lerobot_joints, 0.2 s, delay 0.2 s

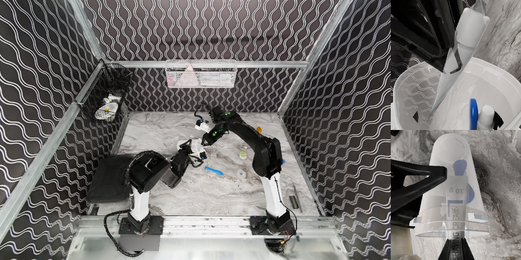R joints 30 128 118 -66 -32 -15, 379 13 131, -9 56 -82, 73 -53 -44, 9. L joints -36 111 31 71 -15 61, 387 73 96, 92 -36 -16, -30 -37 -88, 76. Camera -126 58 886, 63 0 -78, 0 -100 0
{"right_j1.pos": 29.6, "right_j2.pos": 128.3, "right_j3.pos": 118.3, "right_j4.pos": -66.4, "right_j5.pos": -32.0, "right_j6.pos": -15.1, "right_grip.pos": 10, "left_j1.pos": -36.4, "left_j2.pos": 111.0, "left_j3.pos": 30.8, "left_j4.pos": 70.9, "left_j5.pos": -15.0, "left_j6.pos": 60.8, "left_grip.pos": 82}

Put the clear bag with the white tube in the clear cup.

{"right_j1.pos": 30.2, "right_j2.pos": 130.9, "right_j3.pos": 120.0, "right_j4.pos": -67.4, "right_j5.pos": -31.6, "right_j6.pos": -15.7, "right_grip.pos": 3, "left_j1.pos": -36.4, "left_j2.pos": 111.0, "left_j3.pos": 30.8, "left_j4.pos": 70.9, "left_j5.pos": -15.0, "left_j6.pos": 60.8, "left_grip.pos": 74}
